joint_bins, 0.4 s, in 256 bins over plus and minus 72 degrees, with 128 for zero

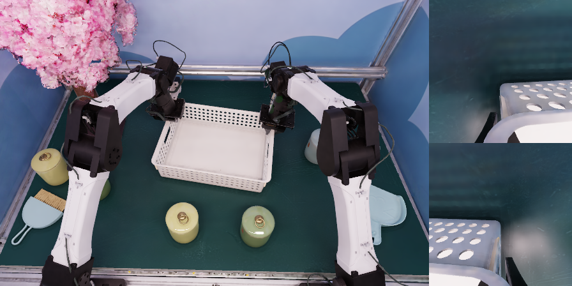R joints 14 134 117 -65 -3 24, 470 -175 50, 11 9 -99, -16 -98 -10, 8. L joints -16 142 124 -55 3 -8, 523 140 42, 27 -14 -95, -17 -98 9, 9. Camera -104 -6 751, 60 1 -80, 2 -100 0

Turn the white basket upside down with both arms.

128 128 128 128 128 128 1 129 128 128 128 129 127 0
